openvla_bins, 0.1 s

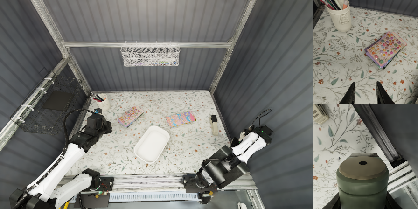R 455 268 742, 9 53 84, 83 43 -36, 52. L -309 121 798, -3 -17 98, 99 -16 0, 29. Camera 876, 0 -64 -77

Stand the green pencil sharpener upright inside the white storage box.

128 128 128 128 128 128 105 128 128 128 128 128 128 83
